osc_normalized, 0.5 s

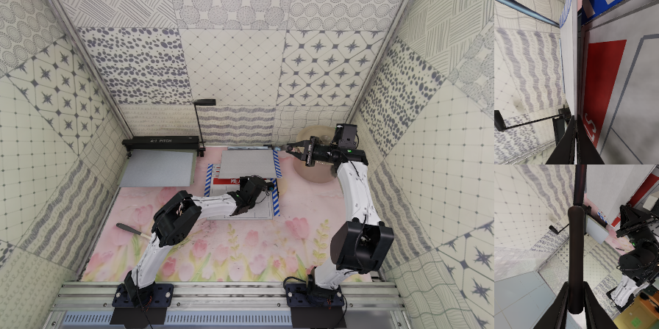R 406 -217 343, 47 83 -30, -69 13 -72, 22. L 454 -65 88, 92 1 -40, -40 -2 -92, 3. Camera -121 -52 888, 64 -1 -77, 0 -100 1

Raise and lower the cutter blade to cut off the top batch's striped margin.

[-0.271, -0.004, -0.353, -0.147, -0.252, 0.107, 0.62, 0.000, 0.002, -0.005, 0.000, 0.000, 0.000, 0.99]
